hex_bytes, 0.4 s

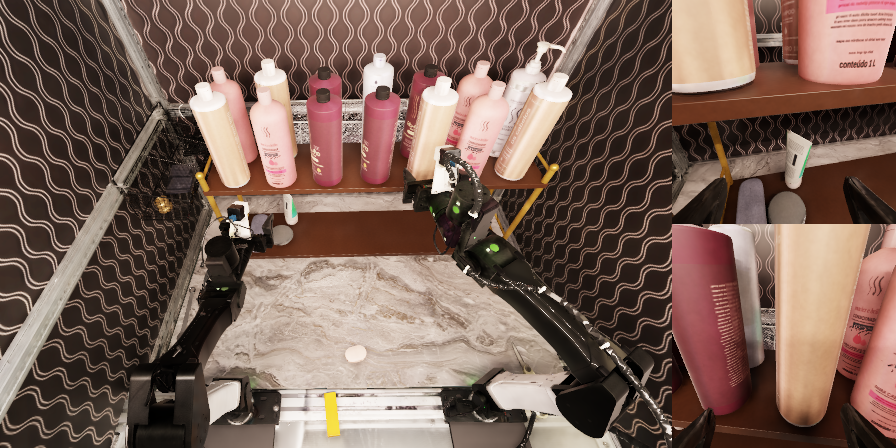R 196 466 522, -14 2 99, 99 -2 14, 92. L -226 620 525, 16 2 99, 99 1 -16, 83. Camera 907, -1 78 63, 100 2 0

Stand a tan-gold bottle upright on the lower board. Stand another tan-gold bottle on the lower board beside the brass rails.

86482F81B7A783E7ED001A5577A7EA8868527F717A
